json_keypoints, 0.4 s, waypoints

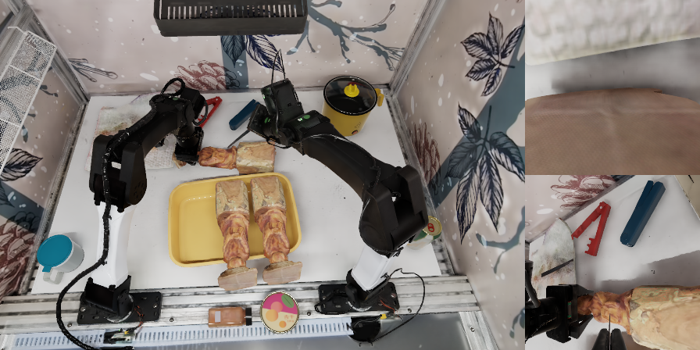R 427 -56 206, 62 41 -67, -11 -80 -59, 1. L 449 145 31, 8 -1 -100, 99 -13 8, 53. Camera -129 -45 883, 50 -3 -86, -4 -100 1
{"right": {"points": [351.8, -104.9, 286.1, 427.9, -47.6, 212.3, 425.5, -64.5, 199.8]}, "left": {"points": [439.1, 146.0, 150.4, 484.8, 140.3, 33.8, 412.8, 150.0, 27.9]}}

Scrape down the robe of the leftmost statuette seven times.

{"right": {"points": [355.3, -86.3, 286.3, 430.9, -31.1, 210.6, 428.4, -47.2, 199.0]}, "left": {"points": [439.2, 146.0, 150.4, 464.6, 143.0, 32.1, 433.0, 147.3, 29.5]}}
